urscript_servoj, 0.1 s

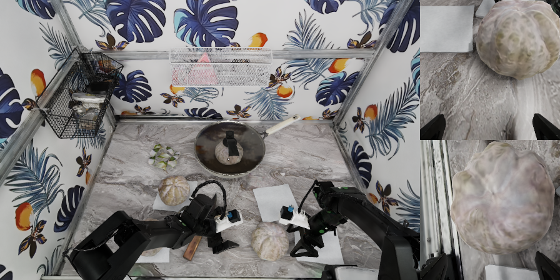R joints -3 74 38 -67 -36 -76, 139 -213 68, -16 59 -79, 90 -25 -37, 91. L joints -46 94 34 17 33 26, 191 -23 46, 3 -81 -59, -100 -6 3, 91. Camera -99 67 864, 66 -4 -75, -7 -100 -1
servoj([-0.0471, 1.2916, 0.6664, -1.1738, -0.6212, -1.3200]) # right
rq_move(4) # right
servoj([-0.8047, 1.6382, 0.5861, 0.2883, 0.5788, 0.4537]) # left
rq_move(6) # left

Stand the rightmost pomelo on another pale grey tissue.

servoj([-0.0507, 1.3027, 0.6398, -1.1732, -0.6317, -1.3144]) # right
rq_move(0) # right
servoj([-0.8004, 1.8162, 0.7473, 0.3495, 0.8710, 0.7252]) # left
rq_move(0) # left
